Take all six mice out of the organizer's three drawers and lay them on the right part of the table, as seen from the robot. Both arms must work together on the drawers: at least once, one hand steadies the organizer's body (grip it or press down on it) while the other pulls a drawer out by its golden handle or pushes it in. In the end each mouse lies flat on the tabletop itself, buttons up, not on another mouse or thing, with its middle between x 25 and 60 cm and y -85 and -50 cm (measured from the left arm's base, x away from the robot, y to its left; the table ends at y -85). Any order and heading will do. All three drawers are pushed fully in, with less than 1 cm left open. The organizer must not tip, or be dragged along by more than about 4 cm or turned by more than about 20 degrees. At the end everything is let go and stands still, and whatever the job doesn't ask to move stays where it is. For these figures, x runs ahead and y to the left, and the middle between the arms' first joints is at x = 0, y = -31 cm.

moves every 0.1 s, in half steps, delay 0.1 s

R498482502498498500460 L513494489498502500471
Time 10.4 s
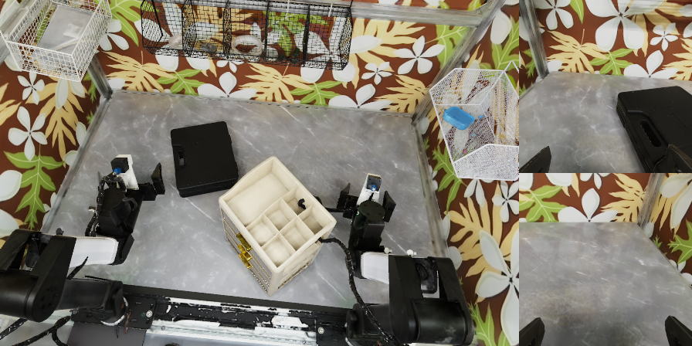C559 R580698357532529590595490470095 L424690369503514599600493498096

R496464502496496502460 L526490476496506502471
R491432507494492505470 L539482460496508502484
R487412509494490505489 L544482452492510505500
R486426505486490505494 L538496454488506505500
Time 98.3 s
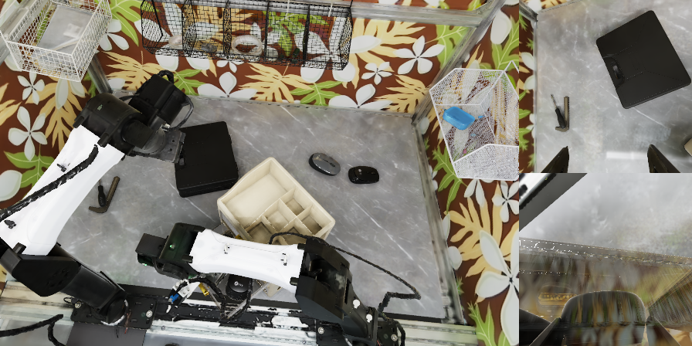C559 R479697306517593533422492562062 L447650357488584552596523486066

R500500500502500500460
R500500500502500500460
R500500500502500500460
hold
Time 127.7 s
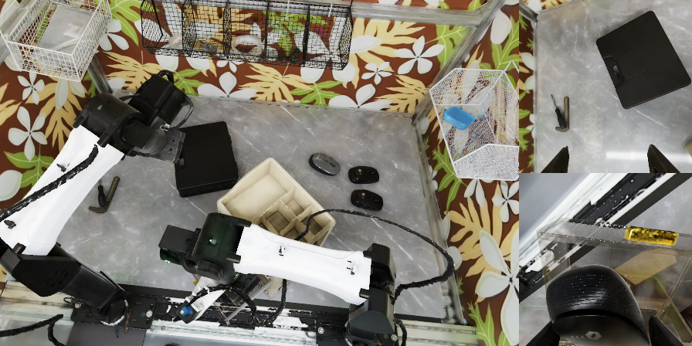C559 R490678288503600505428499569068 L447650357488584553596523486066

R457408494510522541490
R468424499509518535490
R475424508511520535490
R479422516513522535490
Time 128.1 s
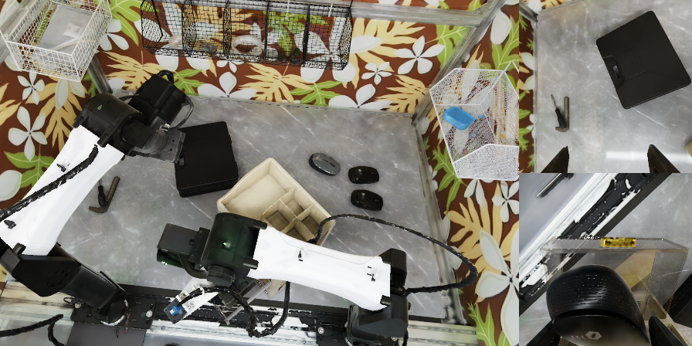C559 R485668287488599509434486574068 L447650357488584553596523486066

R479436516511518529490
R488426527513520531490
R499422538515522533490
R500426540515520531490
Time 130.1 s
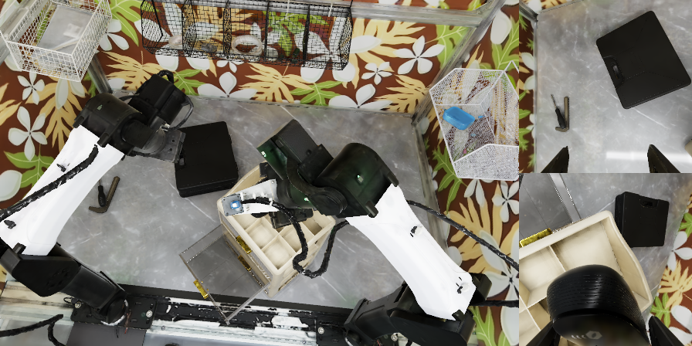C559 R509640321468587538479454586068 L447650357488584553596523486066

R530478544507502509490
R534482547505502510490
R548482562505508510490
R532480549507504507490
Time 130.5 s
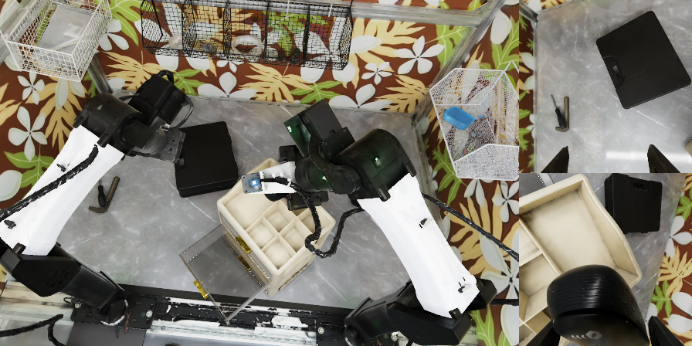C559 R517639329470586541486454588068 L447650357488584553596523486066

R526488548505502506490
R531500551500504504490
R546512566496510502490
R531510553498506502490
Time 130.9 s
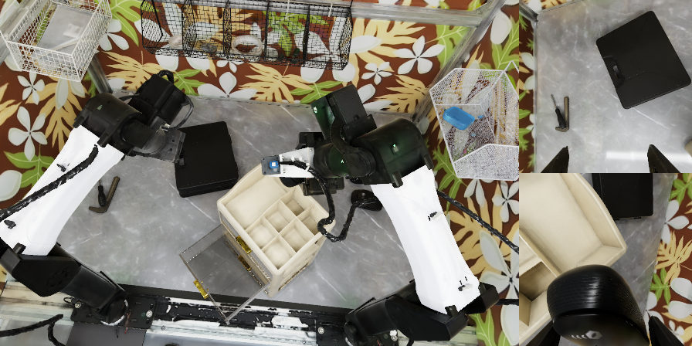C559 R526639336472586543492453588068 L447650357488584553596523486066

R527518550496506502490
R531524551494508503490
R542536563490514501490
R529532554492510499490
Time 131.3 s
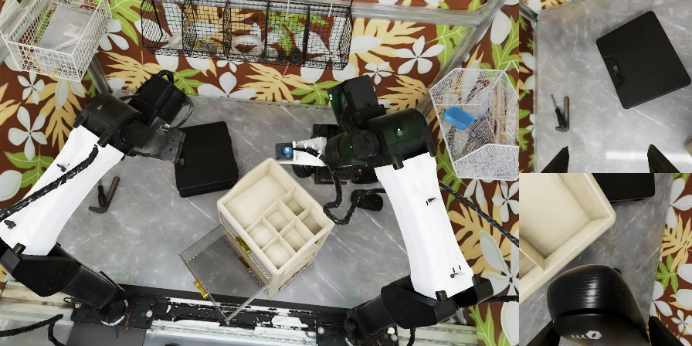C559 R533642342477588542499457590068 L447650357488584553596523486066

R522544548488508499490
R526550546486510497490
R536560549484514495490
R539576551477518494490
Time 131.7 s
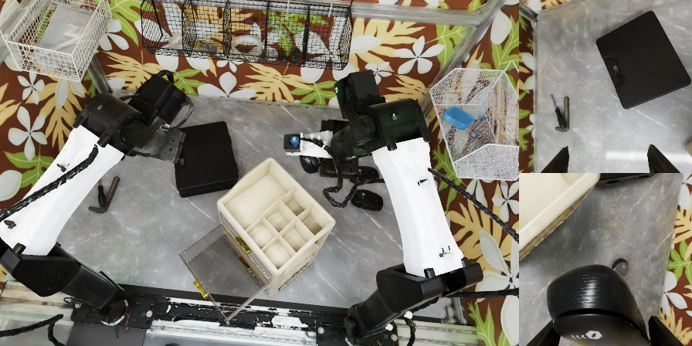C559 R539649348482591536505464593068 L447650357488584553596523486066

R534584547475518492490
R532582545477518492490
R534584541479520492490 L509508485504504500500
R534586541479522492490 L518514472506506499500
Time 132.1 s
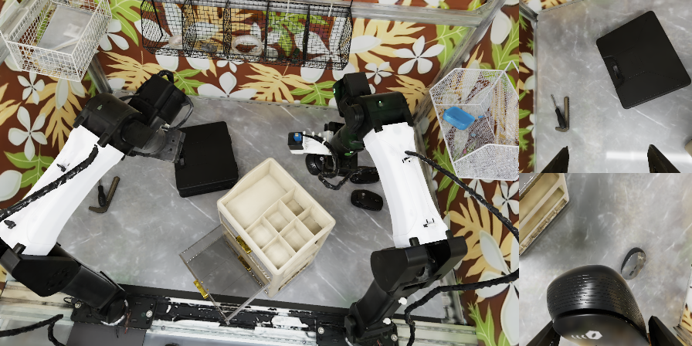C559 R544661353489596524511477597068 L447650357488584553596523486066

R536588541479524492490 L523520462508508499500
R532590539479524492490 L532518451514512495500
R531592535479524492490 L535522443517512492500
R529592532479524492490 L537524437519512490500
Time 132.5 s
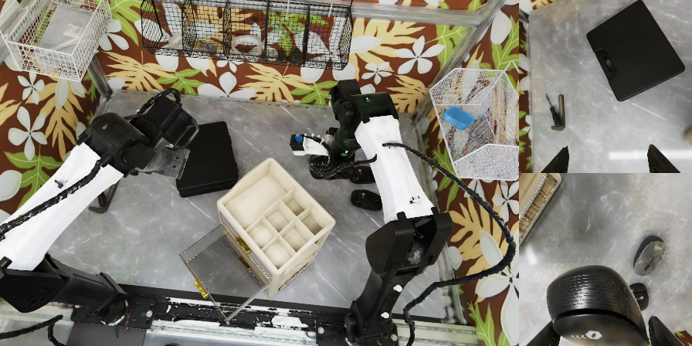C559 R548674357496599513520488597068 L450655349491584554595524478066

R522570526484518495490 L528512457517508490500
R522574522484518495490 L527512459517506488500
R522578520484518495490 L528518453517508488500
R524592518479520494490 L533526437517512488500
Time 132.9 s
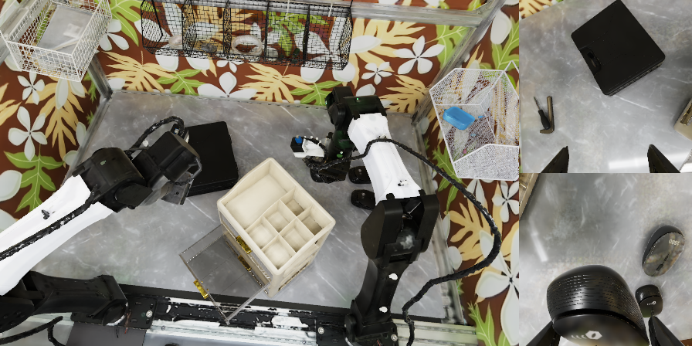C559 R551684360499600505528495596068 L455658339499580560593523471066

R520578516482516496490 L524516452515508489500
R520582516484516495490 L518512454517504486500
R519584514484516495490 L515516448517506486500
R521596514482516496490 L518524430517512486500
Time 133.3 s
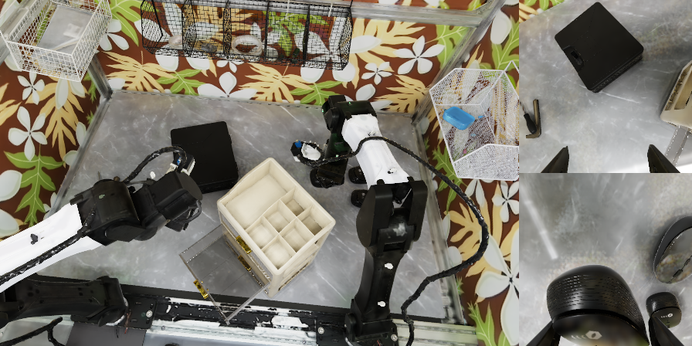C559 R553695362502600496534503594068 L459662328508576564591521464066

R519580510484514497490 L510512453513506487500
R519582508486512497490 L506510453513502485500
R517584507488510497490 L503512447515504485500
R515584507488510497490 L502518438513508487500
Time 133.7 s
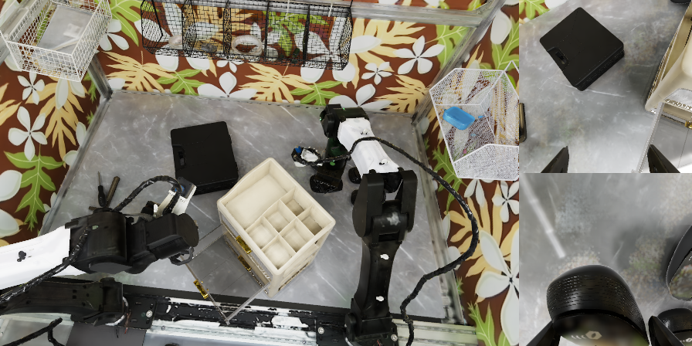C559 R555706363503599489539508591068 L461665318519572567588518456066

R514586505490508499490 L492516436513508487500
R512578503492506499490 L484514435515506485500
R512556501494504499490 L482512453513502489500
R508538503 L478516454513502489500
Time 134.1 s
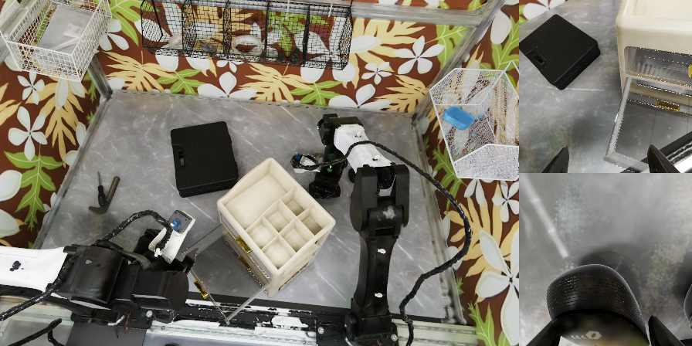C559 R555717364504599486542511590068 L464668304533567567583513445066

R508526501 L478518454515502485500
R508522497496504500490 L481516462513504489500
R510522495494504501490 L483522465515504487500
R509520493494504501490 L487526465518506480500
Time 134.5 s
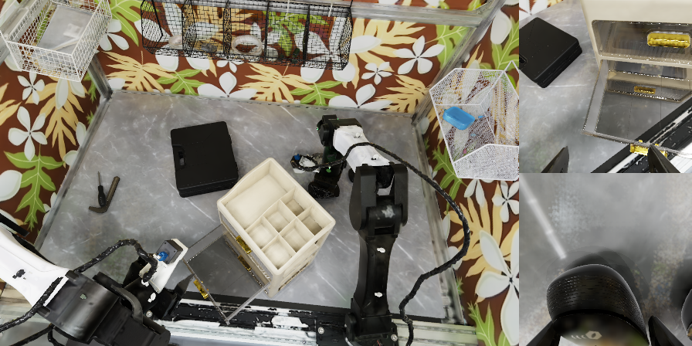C559 R556718365504599487542510590068 L463671294544562565579508439066

R508516495494502501490 L491526465519510484500
R504512496496502500514 L497536468520512478500
R500506496496500500512 L505540471520514472500
R500480498498500500511 L512548473519520470500
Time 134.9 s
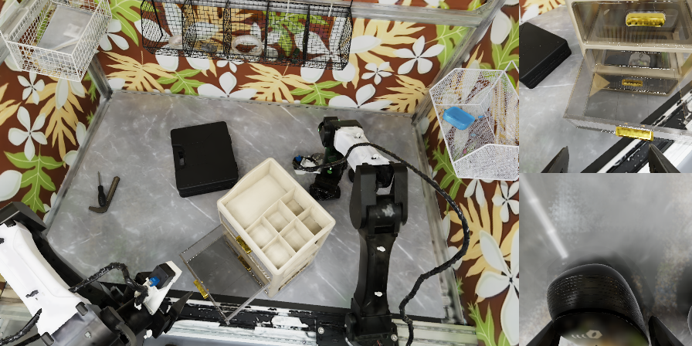C559 R557720364504599485543512589074 L462678286554554565574507433066

R498456498 L520542478515520469500
R498446500 L519524488510514473500
R496440502504498502500 L517512490506510477500
R496440498506498501500 L516504495506508481500
